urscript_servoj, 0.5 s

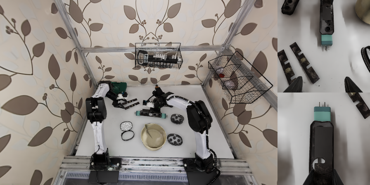R joints 30 120 90 -41 -19 -49, 373 -14 73, 10 45 -89, 99 -13 5, 25. L joints 2 131 114 -83 42 104, 413 207 118, -10 -67 -73, -99 14 1, 64. Camera -145 48 887, 66 4 -75, 1 -100 -4
servoj([0.5205, 2.0989, 1.5687, -0.7141, -0.3401, -0.8598]) # right
rq_move(188) # right
servoj([0.0286, 2.2910, 1.9828, -1.4545, 0.7366, 1.8126]) # left
rq_move(79) # left

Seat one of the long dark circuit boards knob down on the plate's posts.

servoj([0.5253, 2.1221, 1.5748, -0.7140, -0.3421, -0.8490]) # right
rq_move(205) # right
servoj([0.0282, 2.2917, 1.9833, -1.4503, 0.7480, 1.8082]) # left
rq_move(76) # left
